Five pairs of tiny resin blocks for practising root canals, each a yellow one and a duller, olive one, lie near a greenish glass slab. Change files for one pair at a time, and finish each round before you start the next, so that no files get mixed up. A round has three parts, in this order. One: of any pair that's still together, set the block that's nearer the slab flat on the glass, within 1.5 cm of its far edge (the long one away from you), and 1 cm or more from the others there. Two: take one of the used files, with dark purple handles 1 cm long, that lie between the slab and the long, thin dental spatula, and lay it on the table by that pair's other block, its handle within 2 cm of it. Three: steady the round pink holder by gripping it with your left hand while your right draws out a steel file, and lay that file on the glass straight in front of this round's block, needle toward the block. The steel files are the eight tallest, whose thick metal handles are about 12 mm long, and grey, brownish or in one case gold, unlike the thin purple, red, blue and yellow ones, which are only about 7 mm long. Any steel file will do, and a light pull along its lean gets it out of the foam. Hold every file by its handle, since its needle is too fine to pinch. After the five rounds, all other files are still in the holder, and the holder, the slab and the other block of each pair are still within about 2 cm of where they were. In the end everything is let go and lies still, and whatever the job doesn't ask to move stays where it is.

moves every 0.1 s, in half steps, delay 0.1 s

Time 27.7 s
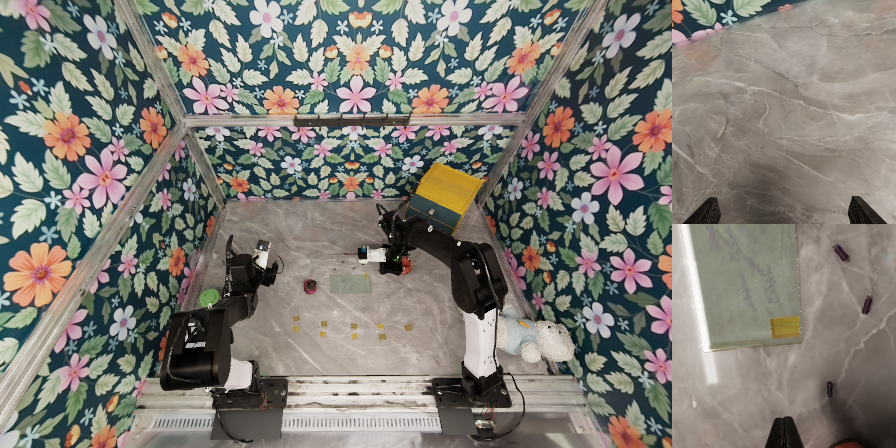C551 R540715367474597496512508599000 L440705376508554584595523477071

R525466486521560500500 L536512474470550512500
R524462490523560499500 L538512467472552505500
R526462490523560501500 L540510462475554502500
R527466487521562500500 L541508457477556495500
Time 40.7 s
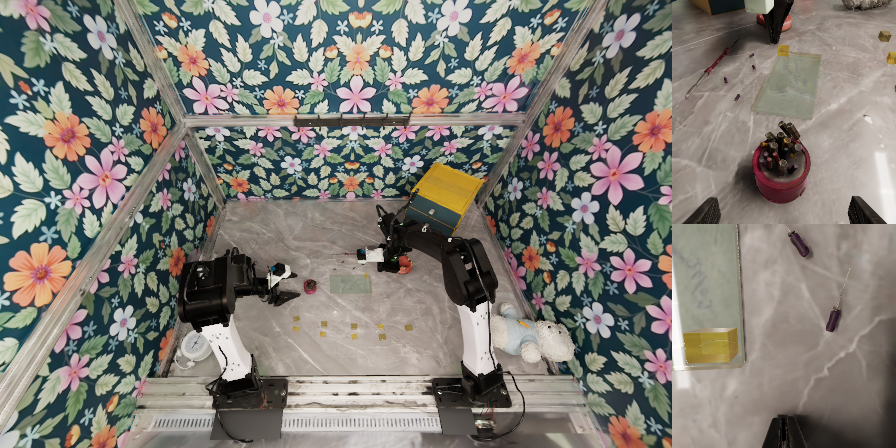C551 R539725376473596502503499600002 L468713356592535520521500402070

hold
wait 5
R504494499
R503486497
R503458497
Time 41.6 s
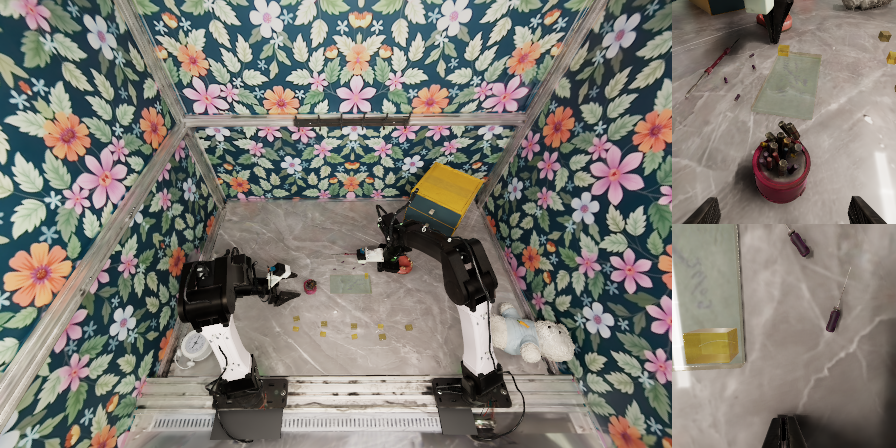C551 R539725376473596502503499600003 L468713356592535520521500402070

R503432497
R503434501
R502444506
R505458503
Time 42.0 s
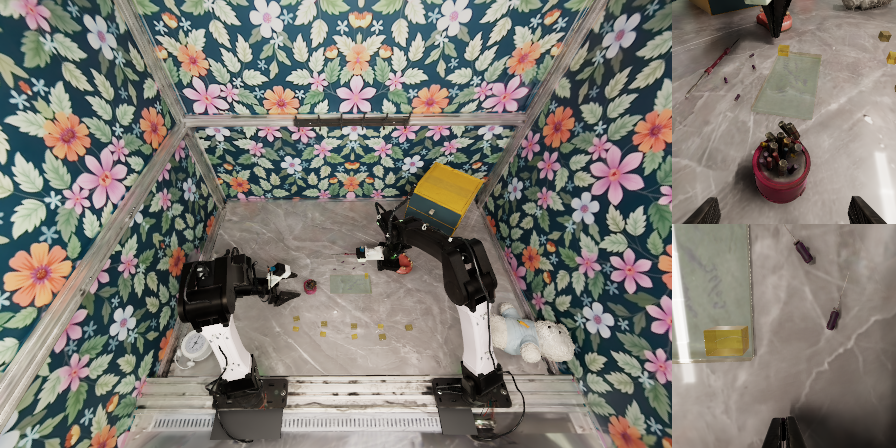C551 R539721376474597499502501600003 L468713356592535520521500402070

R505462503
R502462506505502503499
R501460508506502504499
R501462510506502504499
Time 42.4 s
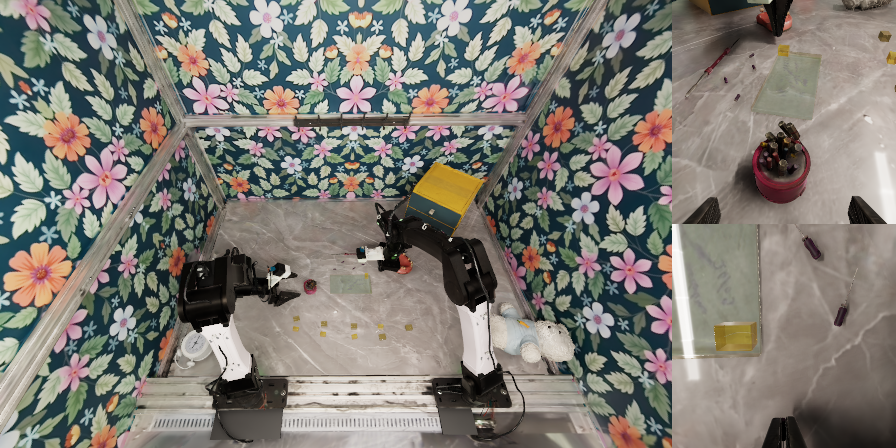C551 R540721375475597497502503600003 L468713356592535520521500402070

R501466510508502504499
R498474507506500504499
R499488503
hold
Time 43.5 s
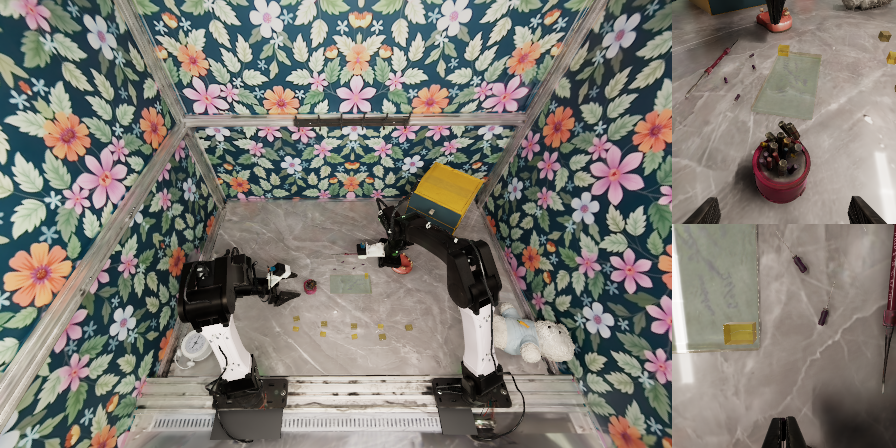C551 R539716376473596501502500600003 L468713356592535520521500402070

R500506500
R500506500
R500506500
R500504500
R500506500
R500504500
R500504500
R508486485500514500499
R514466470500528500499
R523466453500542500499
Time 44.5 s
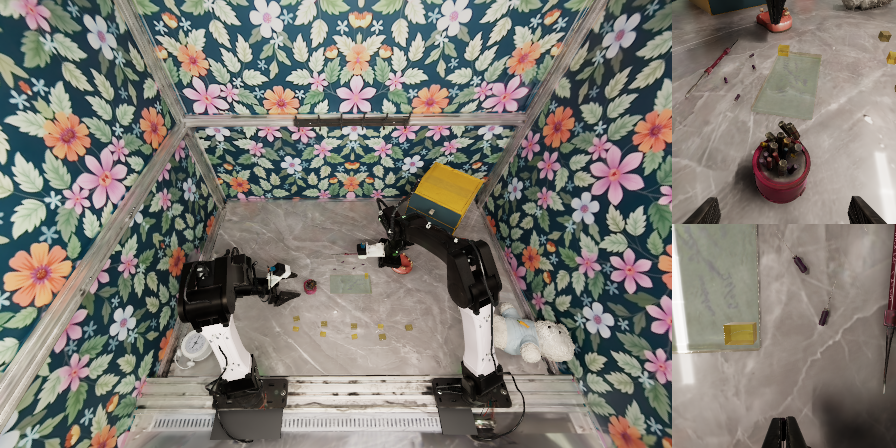C551 R540717374474596499505502600003 L468713356592535520521500402070

R526458450506550500499
R525464452509556501499
R526476456510558499499
R525484459510560499499
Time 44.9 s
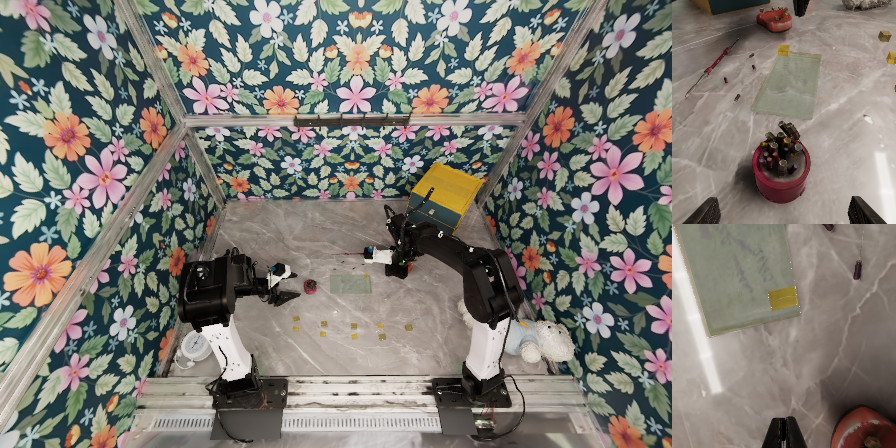C551 R545713364474596504529503596003 L468713356592535520521500402070

R523486459510560497499
R523486459510560499499
R523484461510560499499
R525486459510560499499
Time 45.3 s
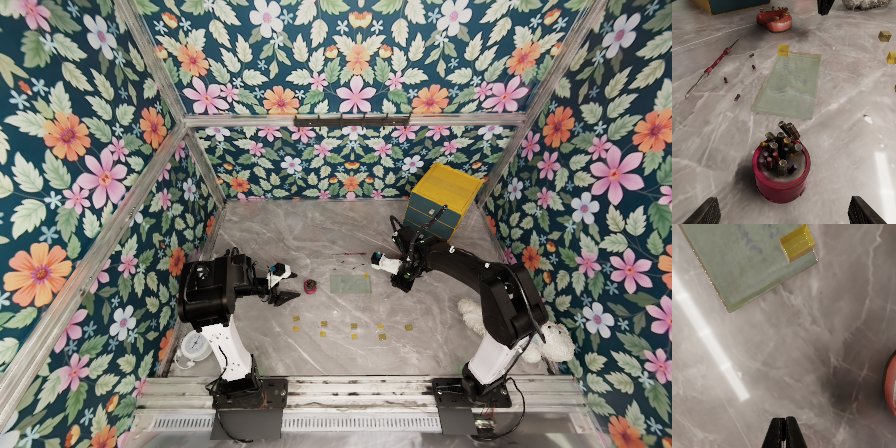C551 R549713355478597509550503587003 L468713356592535520521500402070

R526488458510560499499
R528490455510560499499
R530492455510562499499
R530492455510562497499
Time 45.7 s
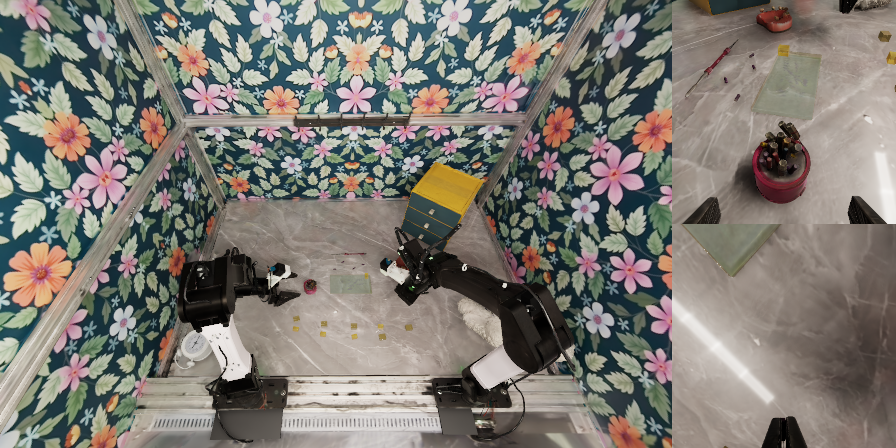C551 R553713346482597515571503571003 L468713356592535520521500402070

R532494454510562497499
R532494456510562497499
R535496453510564497499
R535496453508564498499
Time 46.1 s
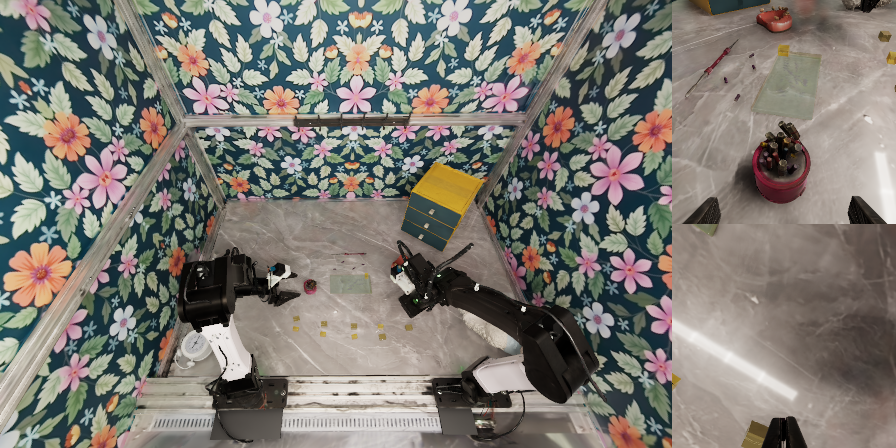C551 R557713336487597520588502547003 L468713356592535520521500402070

R538500454507560496499
R533500466504548494499
R530510476506540494499
R524516484507534496499
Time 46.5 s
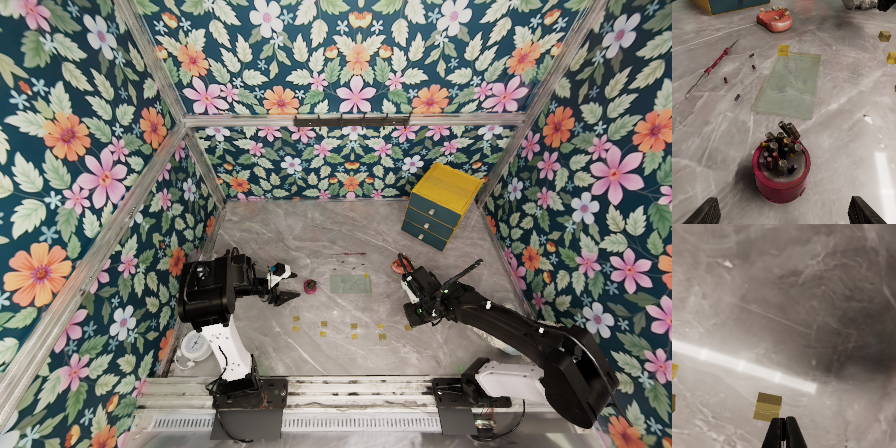C551 R560713329493597522596501527003 L468713356592535520521500402070

R522520484509528495499
R517514493510524497499
R510504505512518498499
R507504510515514500499
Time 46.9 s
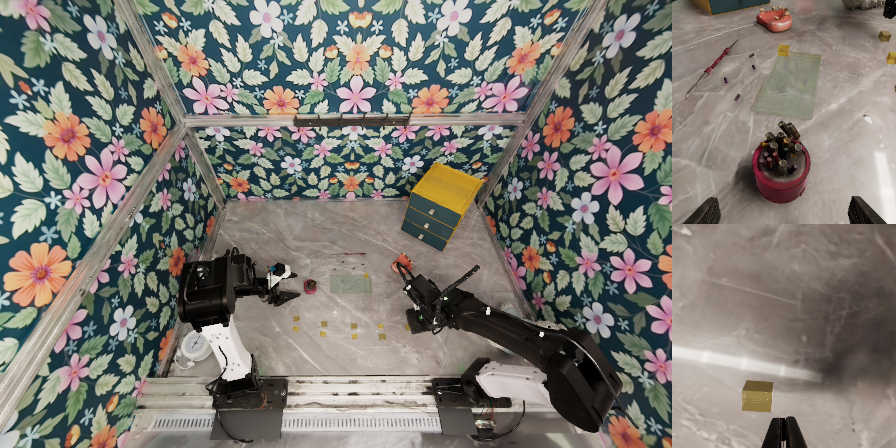C551 R562717325497598520599500517003 L468713356592535520521500402070

R507508510514512498499
R508512506512510498499
R509512508512510498499
R507508508512508498499
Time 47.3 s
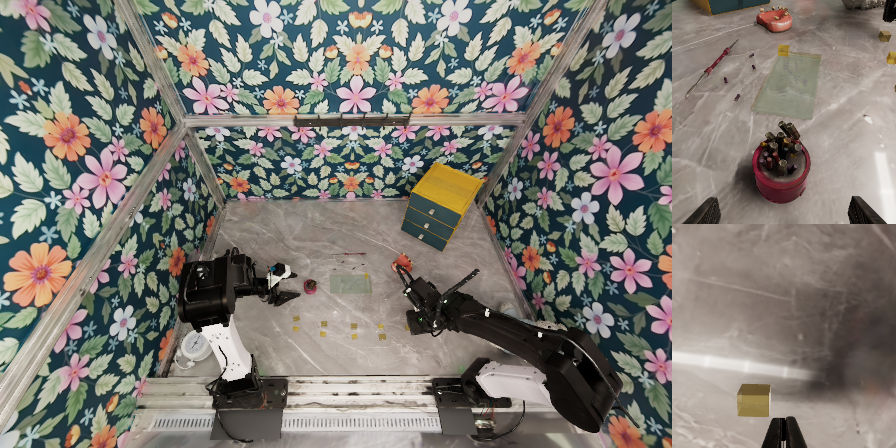C551 R563719325497598521599500513003 L468713356592535520521500402070

R506504511512506498499
R504500511512504498499
R506498511511504496499
R507498510511504496499
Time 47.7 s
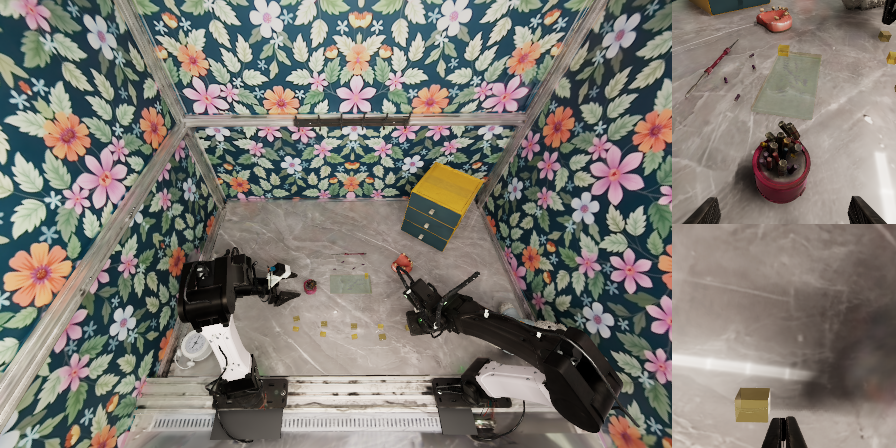C551 R563719325497597522599501513003 L468713356592535520521500402070

R507498508511504496499
R507498508510504497499
R502496508508504498499
R502498506
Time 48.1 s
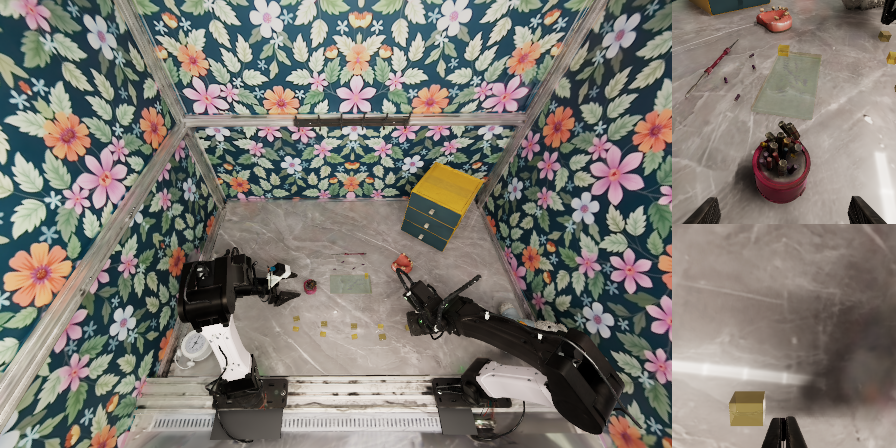C551 R564719325498597525599499511003 L468713356592535520521500402070

R501498502
hold
hold
hold
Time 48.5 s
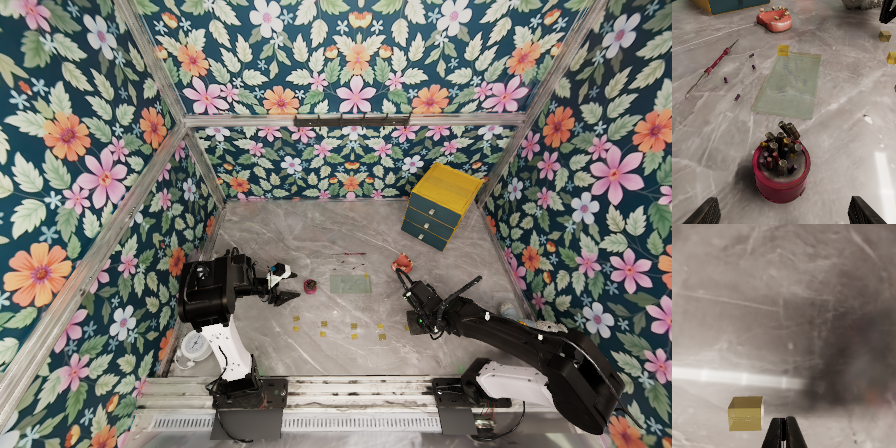C551 R564719326499596527599498510003 L468713356592535520521500402070

hold
R499512498 L512516505
R501522497498498501499 L521528508
R501526497 L526536510
R497520499 L517530513
R496516501 L516522516
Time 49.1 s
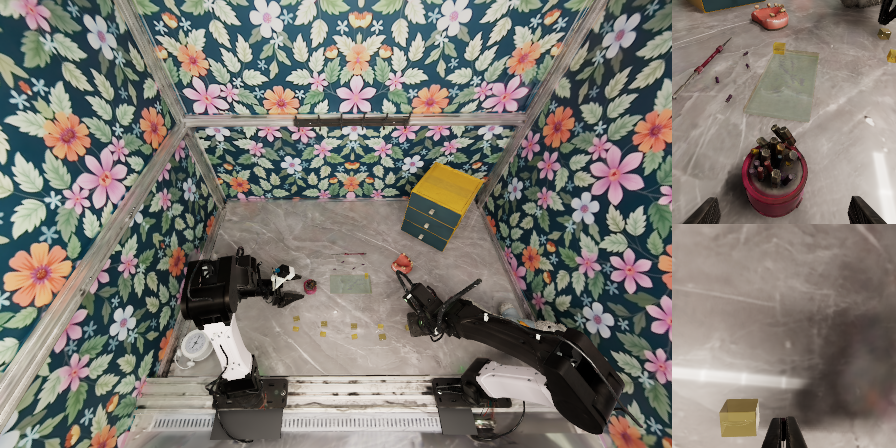C551 R564721325500596527599498510003 L471716356592535518520499402070

R495514504 L516514516
R498514501 L519514513
R497514499 L517514513
R497512499 L515514514
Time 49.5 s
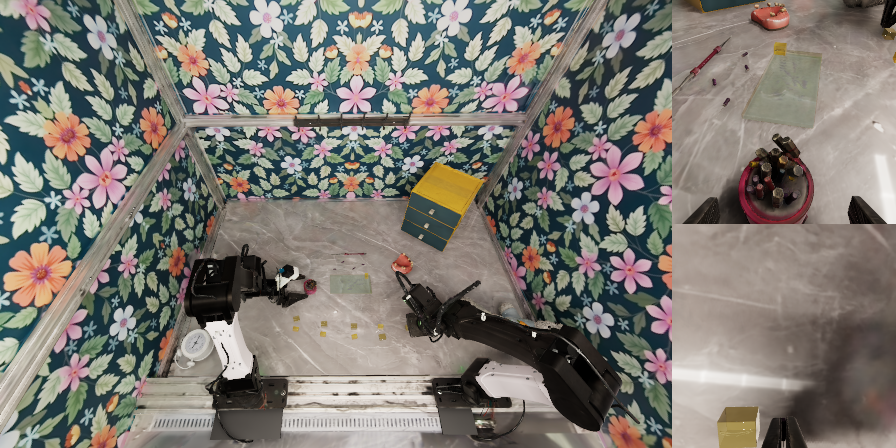C551 R564723326499596527599498510003 L474718357592534519520500402070

R497512499 L514516512
R499512498 L514516510
R499512498 L509514510
R499510498 L505512509
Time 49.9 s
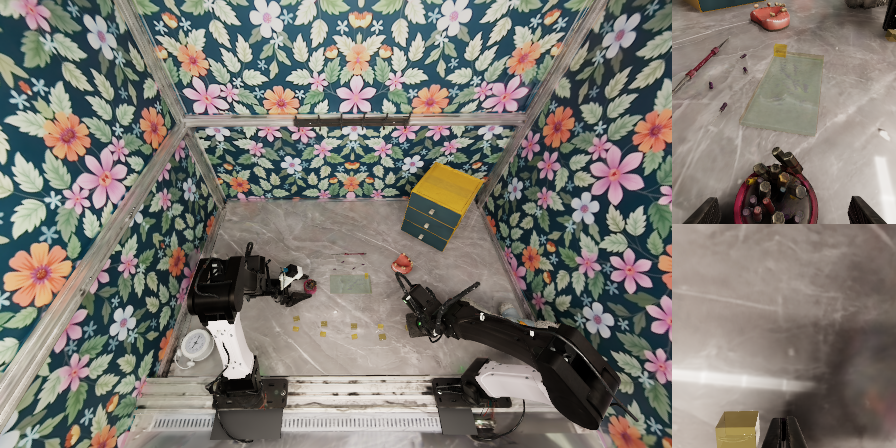C551 R564724326499596528599498510003 L477718358592534518520499402070

R499508498 L501512508
R499506498 L500512506
R499508498 L499512504
R499506498 L499512503
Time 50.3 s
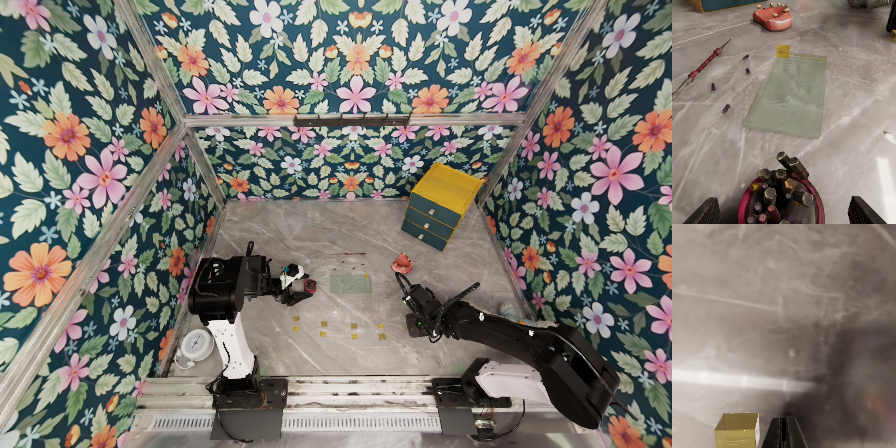C551 R564724326499596528599498510003 L477719359592534519521499402070

R499506498 L499510503
L500506500
hold
hold
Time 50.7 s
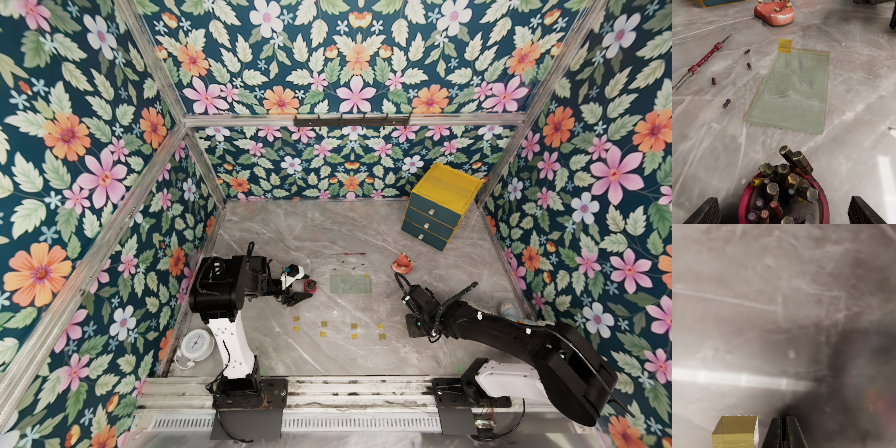C551 R564725326499596527599498510003 L477720359591535520521499402070

hold
hold
hold
R499500498500498500514 L500498500502500499468
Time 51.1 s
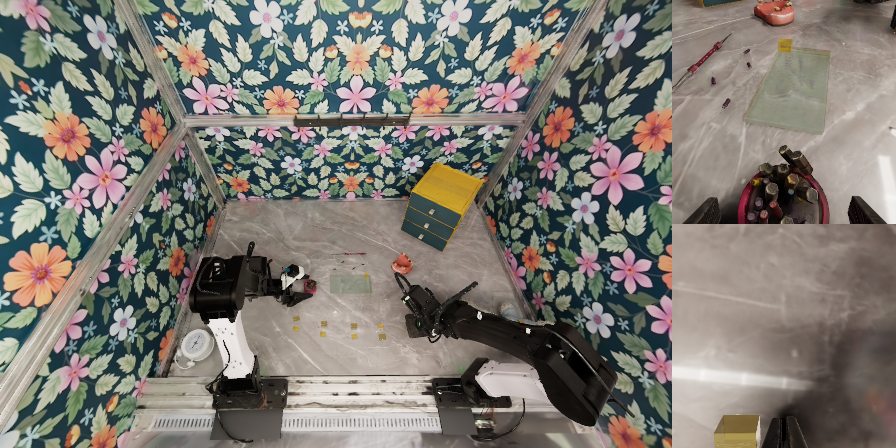C551 R564725326499596527599498511003 L477720359591535520521499402070

R500500500500500500512 L500498500502500499468
R502500499500500500508 L500498500500500500483
L500498500500500500494
L500498500500500500494
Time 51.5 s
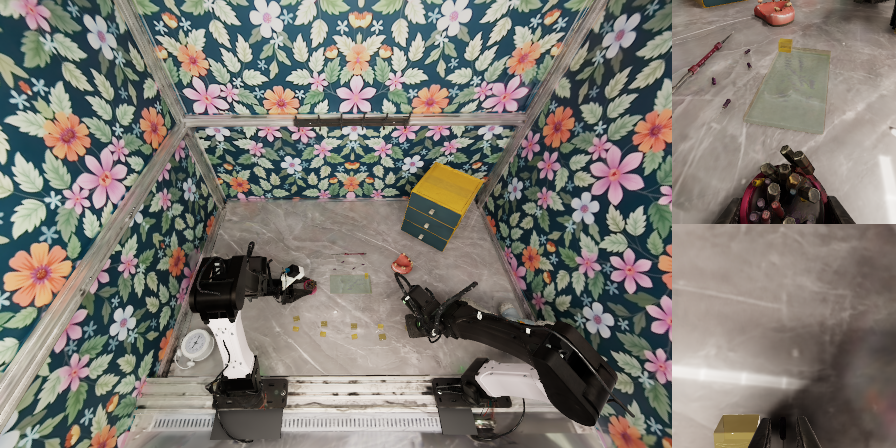C551 R564725326499596526599498511014 L477720359591535520522500402045

L500498500500500500494
R500470500 L500498500500500500504
R501440497
R482420508493508504500
R461414517485516507500
R461438515483518505500
R455468510475528506500
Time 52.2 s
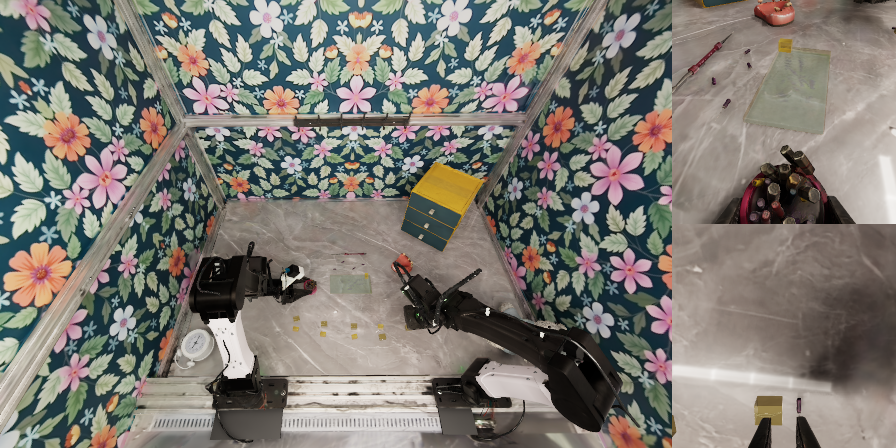C551 R558712330495597526600503508014 L477720359591535520522500402045

R447484511469534508500
R454490506473530509500
R442486514475532512500
R436484516473536515500
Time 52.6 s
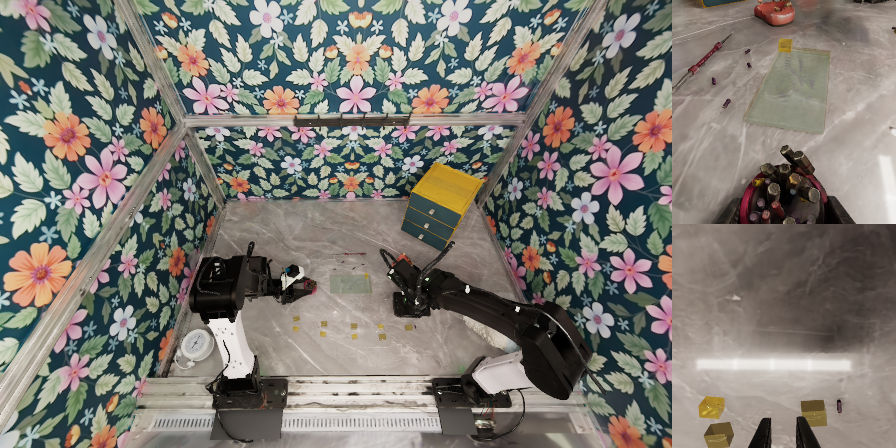C551 R551711333494599514600507495014 L477720359591535520522500402045

R446486515478530511500
R441488519475534512500
R439486519473538513500
R449486516476532512500
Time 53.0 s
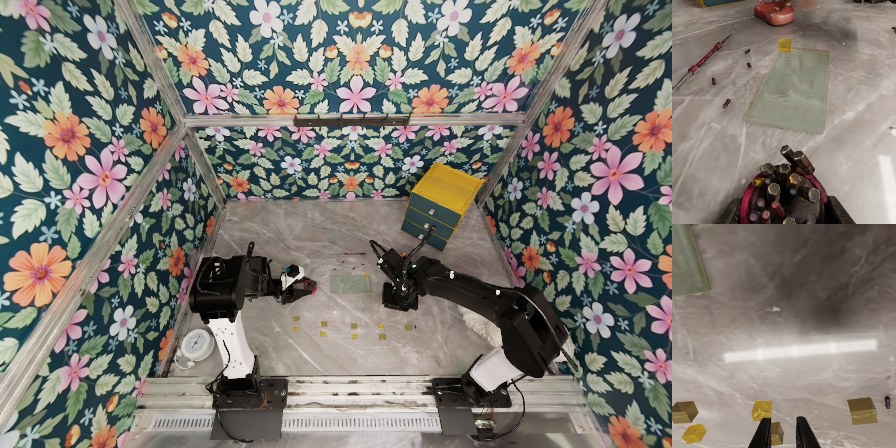C551 R542710337490599505598511482014 L477720359591535520522500402045

R445488518475534512500
R440486515470538512500
R446488515475532508500
R442488516474534510500
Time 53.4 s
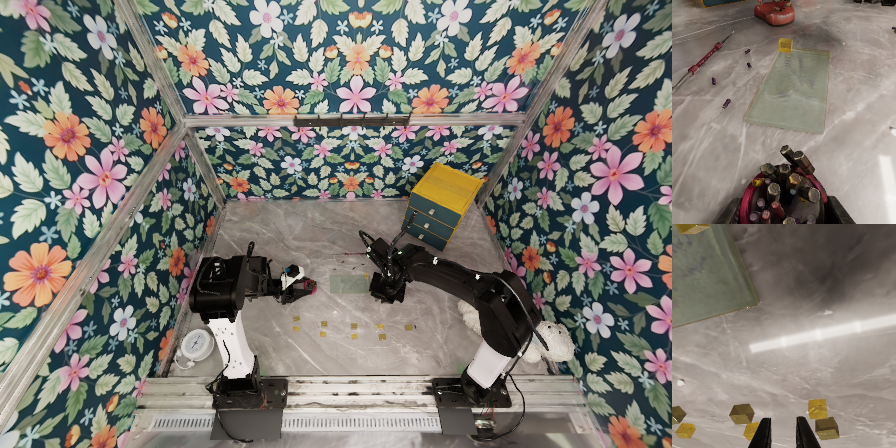C551 R532709342483599498593515467014 L477720359591535520522500402045

R441488513470536510500
R450488514473530509500
R442490516471532509500
R440488515466536511500
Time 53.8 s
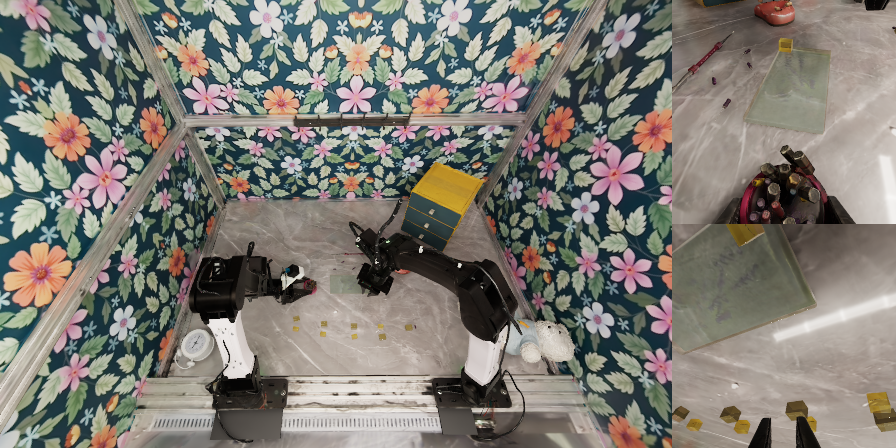C551 R522708347476596490586517451014 L477720359591535520522500402045

R449488512471530507500
R443490512470532510500
R438490509465536509500
R446490507471530507500
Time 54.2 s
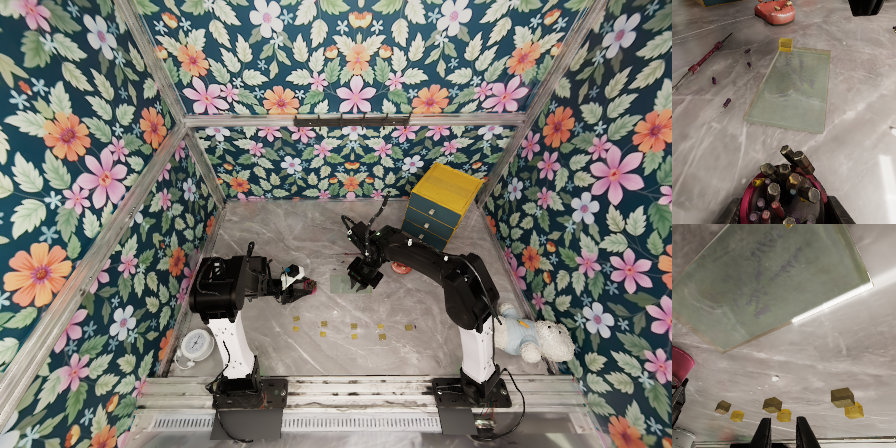C551 R512707351467593483577516438014 L477720359591535520522500402045

R441490513470532510500
R437490514465536509500
R447490513471530507500
R441492513467532508500
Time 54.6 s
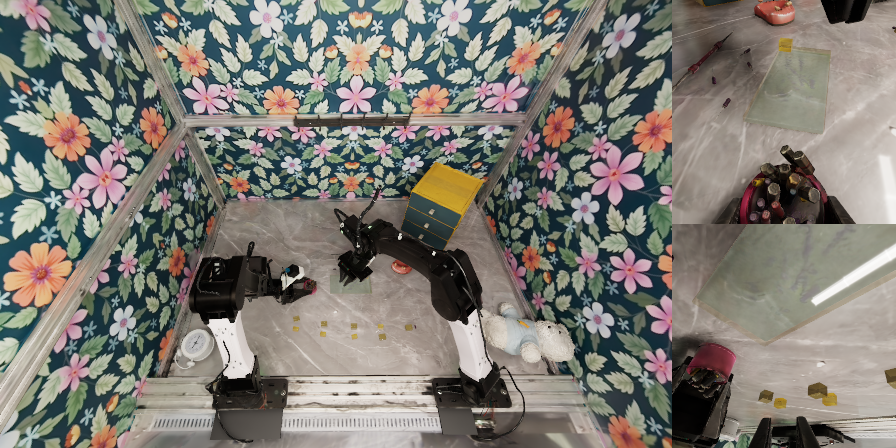C551 R504706356460589480567514427014 L477720359591535520522500402045

R438492509463534510500
R444490509470528510500
R446492509471526507500
R451492505473524507500
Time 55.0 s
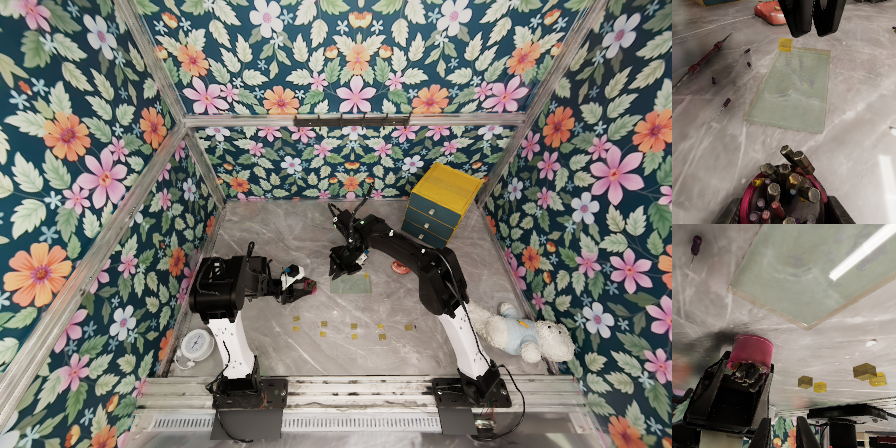C551 R495705360451584476555508417014 L477720359591535520522500402045

R448492508475524508500
R457496503475522506500
R466498500478516505500
R472504496484512503500
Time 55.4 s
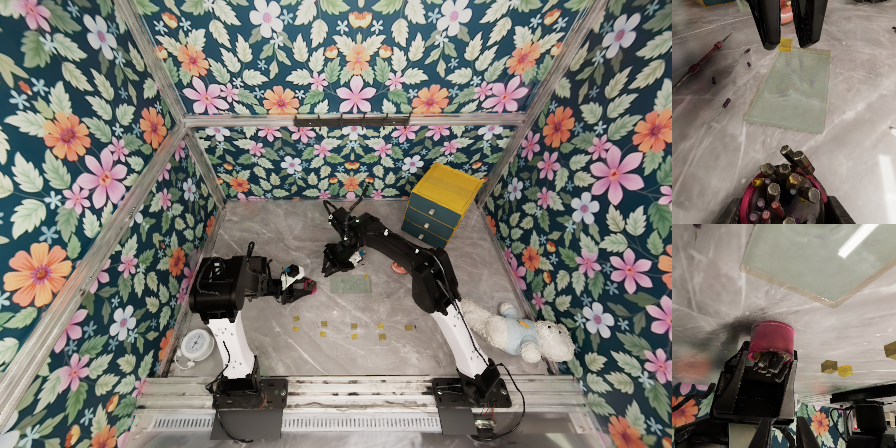C551 R490704362446580474547504412014 L477720359591535520522500402045

R478510490488506502500
R479514488492504501500
R479520488492502501500
R481524487492502501500
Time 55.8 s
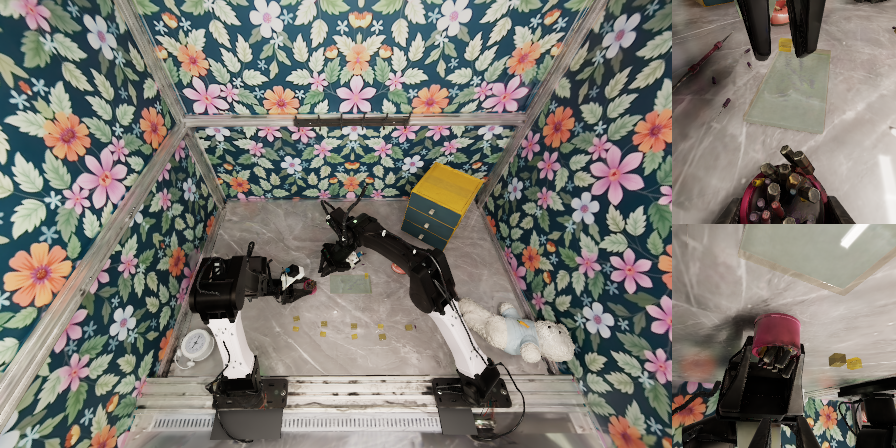C551 R487704362444579474545502410014 L477720359591535520522500402045

R483530487491502499500
R488528487491502499500
R490522488491502499500
R494518489491502499500
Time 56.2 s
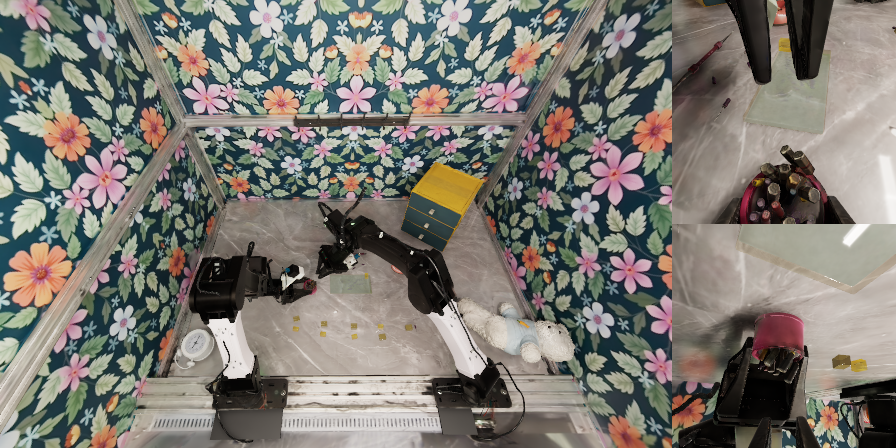C551 R485706361444578474544502410014 L477720359591535520522500402045

R497516490491502499500
R497516490491502497500
R497514490491502497500
R497512490493502498500
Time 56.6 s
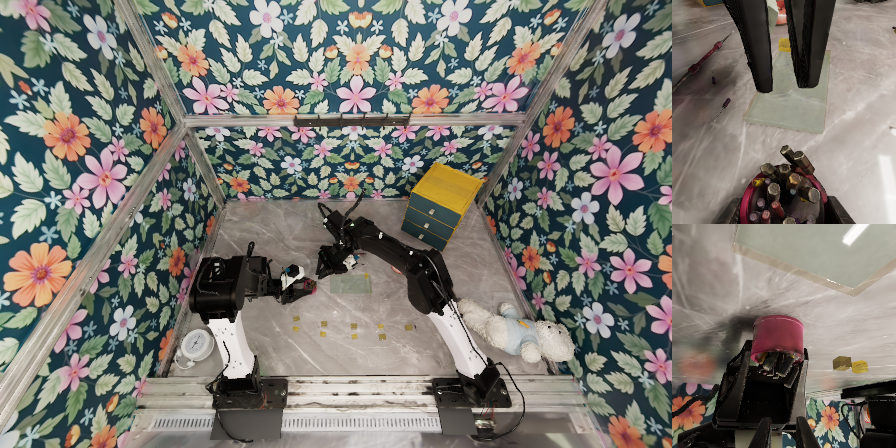C551 R485707361444578473544501410014 L477720359591535520522500402045

R496504495
R497496497
R499496498
hold
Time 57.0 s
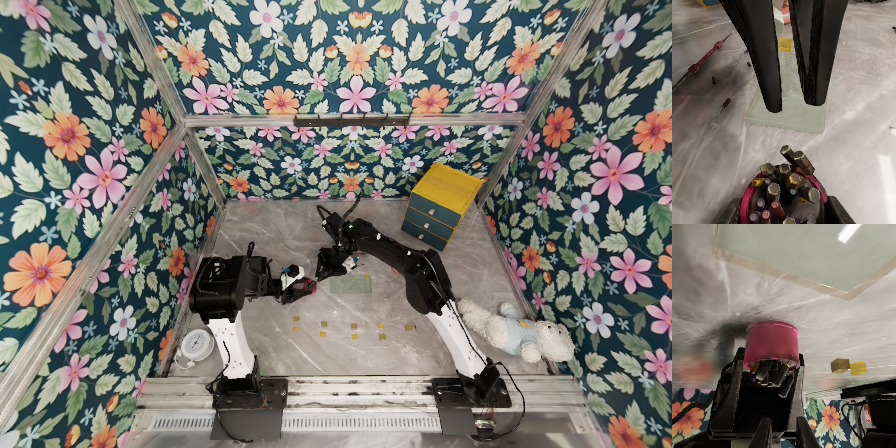C551 R484708360444578472543498410014 L477720359591535520522500402045

hold
R497496499
R497496497
R492502496
R490506495
R490510495
R490516495500498500500
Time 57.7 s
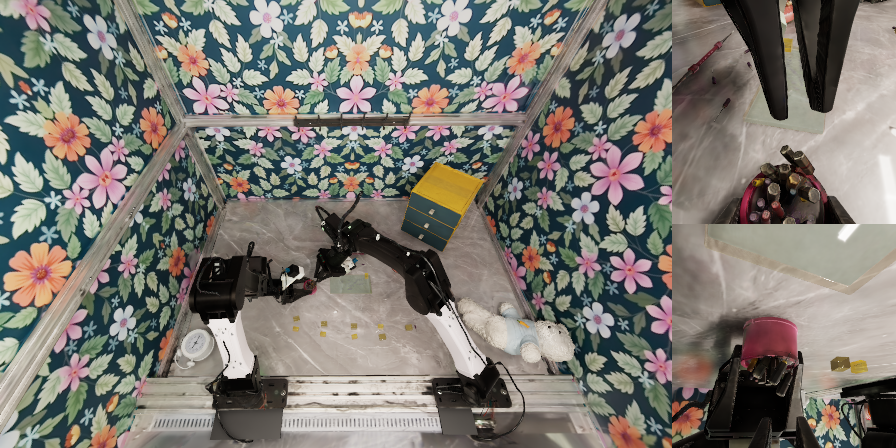C551 R483708359444578472544499410014 L477720359591535520522500402045

R491518497
R492518501
R494514502
R497508503
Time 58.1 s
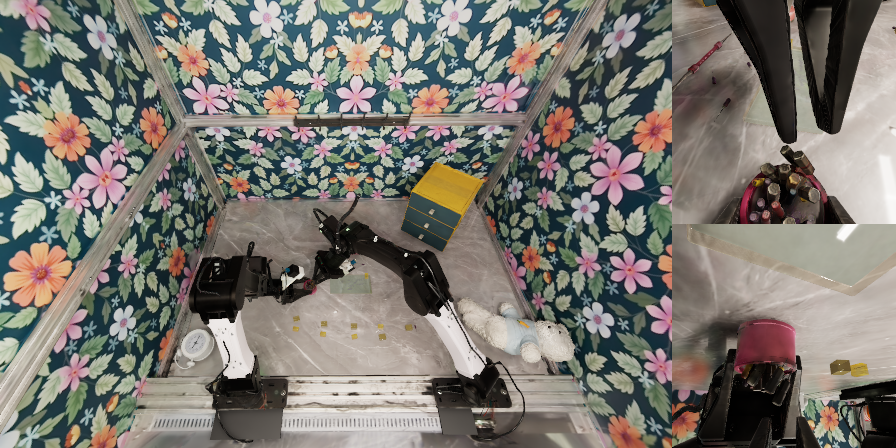C551 R482710358444578471544498410014 L477720359591535520522500402045

R497502503
R497502505
R497502503
R497502503
R499502503
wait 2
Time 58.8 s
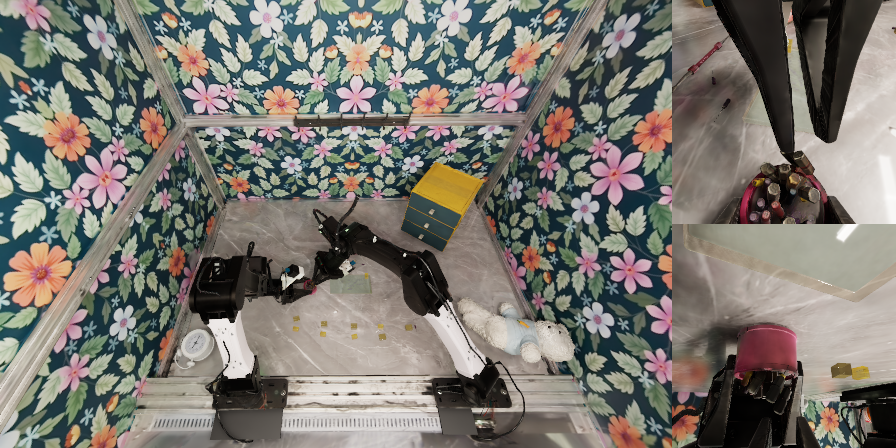C551 R482711358444578471544498410014 L477720359591535520522499402045

hold
R498500501498500501500
R498502501
R496504499
R495504497
R495504497
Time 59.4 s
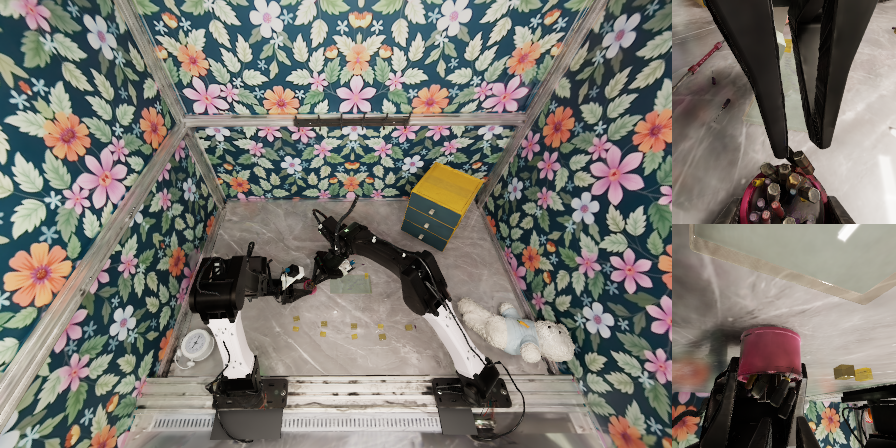C551 R481711359444578471544498410014 L477720359591535520522499402045

R492504496
R492506496
R490508495
R492506496
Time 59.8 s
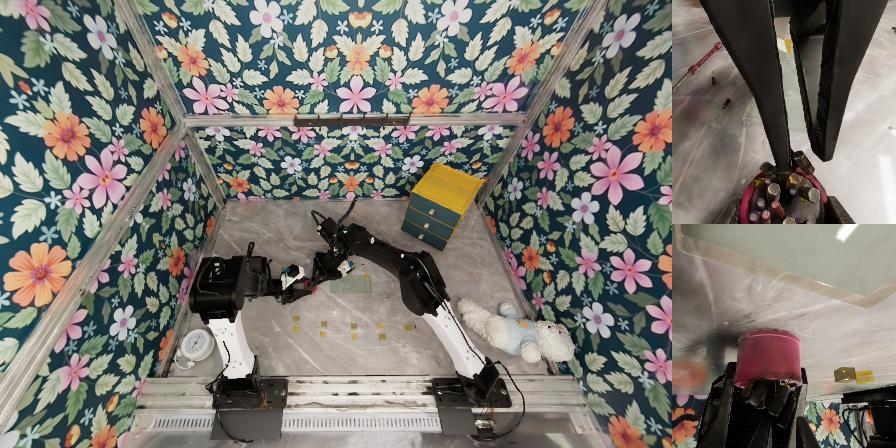C551 R481712358444578470544497410014 L477720359591535520522499402045

R495502497
hold
hold
hold
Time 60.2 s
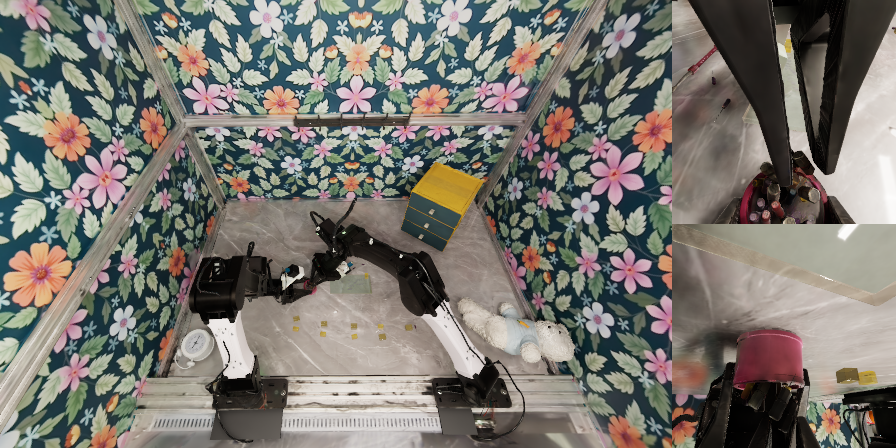C551 R480713358444577470544498410014 L477720359591535520522499402045

R502502499498500501487
R502502499498500501487
hold
hold
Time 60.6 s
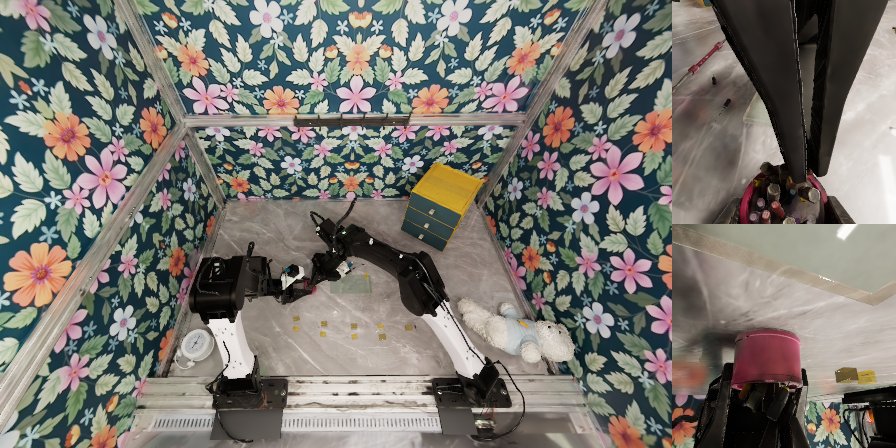C551 R480713358444577470544497410005 L477720359591535520522500402045

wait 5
R503498503
R504494507497500499497
R504486511
R502478512
R501466516
R501454523
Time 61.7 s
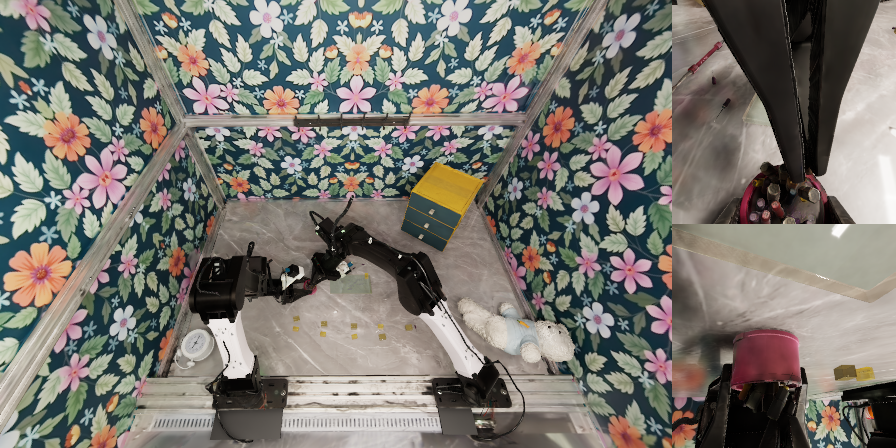C551 R480712358445577468544494410005 L477720359591535520522499402045

R500458521
R511476507
R518496496498498492497
R517504495498498492497
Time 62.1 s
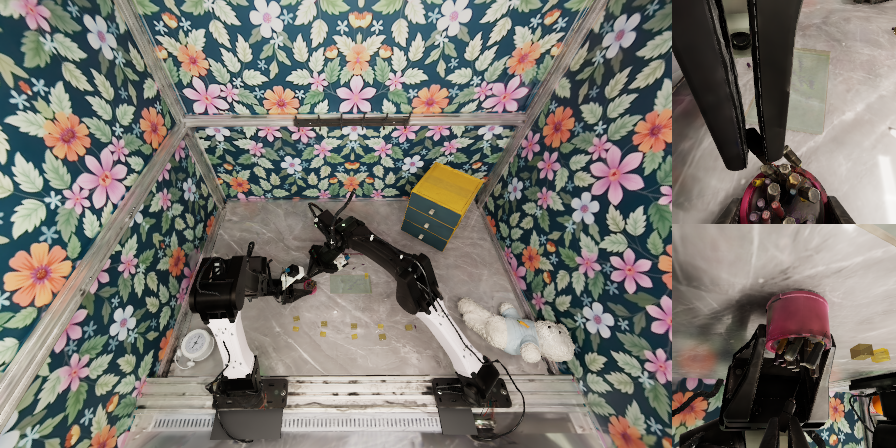C551 R477707361442576470544498410005 L477720359591535520522499402045

R514500498
R513498500
R511496501
R508496504
